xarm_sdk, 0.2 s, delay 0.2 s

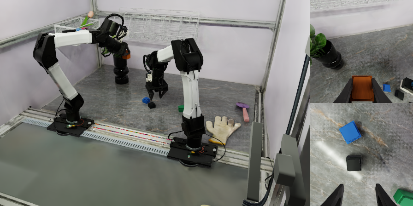R 262 -38 72, 15 14 -98, 69 -72 0, 52. L 348 164 273, 81 -20 -55, -24 -97 0, 30. Camera -901 -447 735, 82 29 -49, 33 -94 0
right.set_servo_cartesian([262.4, -37.6, 71.7, 179.8, -12.2, 43.7])
right.set_gripper_position(475)
left.set_servo_cartesian([348.0, 163.7, 272.7, -179.6, -56.6, -14.4])
left.set_gripper_position(271)

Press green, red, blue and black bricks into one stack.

right.set_servo_cartesian([265.8, -16.8, 55.8, 179.7, -14.0, 46.7])
right.set_gripper_position(473)
left.set_servo_cartesian([340.9, 214.0, 318.6, -179.8, -56.9, -9.8])
left.set_gripper_position(128)
